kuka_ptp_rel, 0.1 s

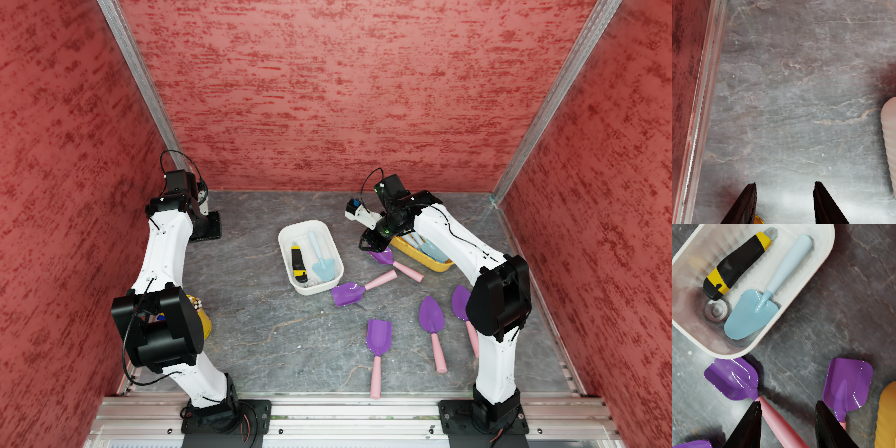R joints 28 117 108 -58 -17 -26, 403 -34 161, 21 42 -88, 85 -52 -4, 32. L joints 14 97 91 -57 2 2, 402 393 196, 44 8 -89, 18 -98 0, 36. Camera -125 62 887, 63 -1 -78, 0 -100 2

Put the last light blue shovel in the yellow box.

R: PTP_REL {A1 -0.04, A2 -0.14, A3 -0.02, A4 -0.12, A5 0.01, A6 -0.07}
R: GRIP(32.9)
L: GRIP(37.0)
